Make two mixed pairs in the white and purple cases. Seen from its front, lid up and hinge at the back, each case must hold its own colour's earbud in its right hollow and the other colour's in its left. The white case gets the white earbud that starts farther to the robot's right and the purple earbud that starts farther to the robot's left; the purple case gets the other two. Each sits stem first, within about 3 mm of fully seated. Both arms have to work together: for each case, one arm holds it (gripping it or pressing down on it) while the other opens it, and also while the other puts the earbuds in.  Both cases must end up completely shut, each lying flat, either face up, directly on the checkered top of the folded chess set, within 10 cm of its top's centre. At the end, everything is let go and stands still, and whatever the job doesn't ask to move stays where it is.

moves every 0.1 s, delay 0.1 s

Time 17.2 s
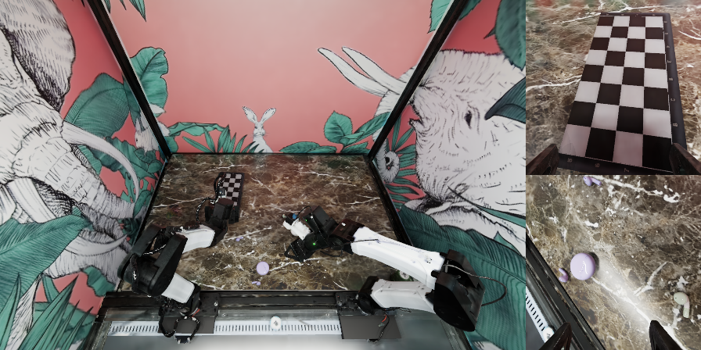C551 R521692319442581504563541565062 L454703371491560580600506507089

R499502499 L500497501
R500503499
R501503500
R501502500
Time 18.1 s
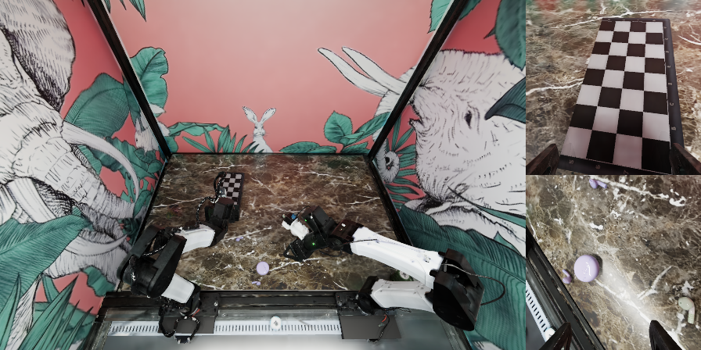C551 R520692319441580503562543566062 L453702371490559580599506508089

R496495487513481507495 L530502491495496498500
R494490486516478509495 L528506488493494498500
R491487487517477511500 L524513486490493499495
R490486487518477512500 L521516484488492500495
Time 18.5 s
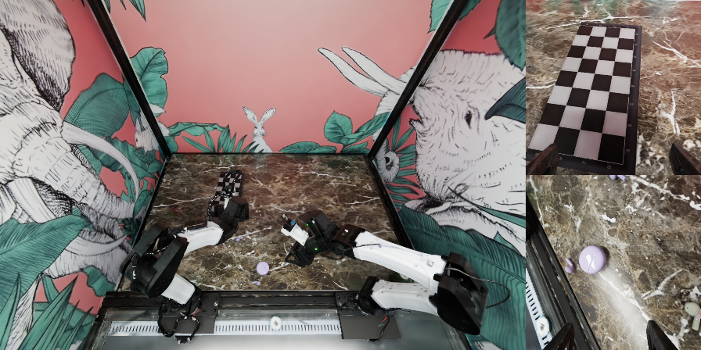C551 R520693315437578501548538579058 L466699371493560580600502508088

R490487487518477512500 L521517484488492501500
R490487486519477512500 L521516483489491501500
R490486486519477512500 L520516483489491501500
R490486486520478513500 L519516482489491502500
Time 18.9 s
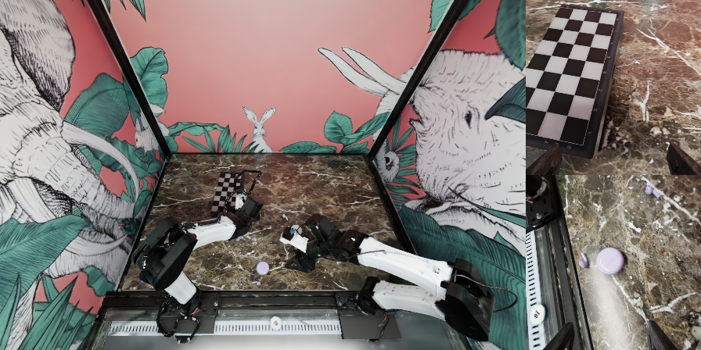C551 R518691310431572497526529592058 L477699368491566574599499512084

R490486486520478513500 L518516483489491502500
R490486486520478513500 L518516483489492502500
R490486486520479513495 L518516482488492502495
R491486486520479514495 L518516482488492503495
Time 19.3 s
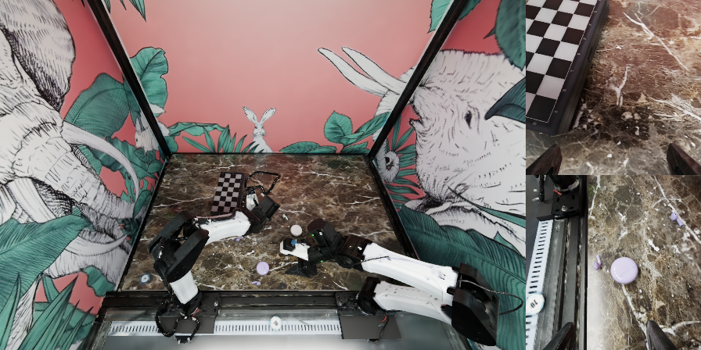C551 R517690306425566494507516598058 L486700365490571570598497517084

R491486486520479514500 L519516482489492503495
R491485486521480514500 L519517481488493503500
R490485486521480515500 L518517480488493503500
R491485485521480515500 L518517481488493503500
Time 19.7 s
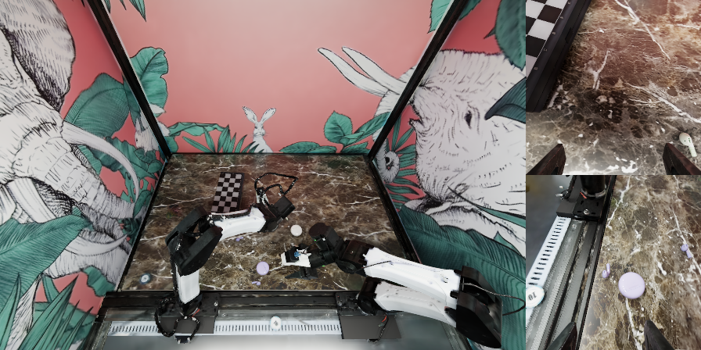C551 R515689301420559489486499599054 L497700363489576564597495523078

R491485486521481515500 L519517480487494503500
R491485485521481515500 L519519479487494503500
R491485485522481516500 L519519479486494504500
R492485485522482516500 L519519478486494504500
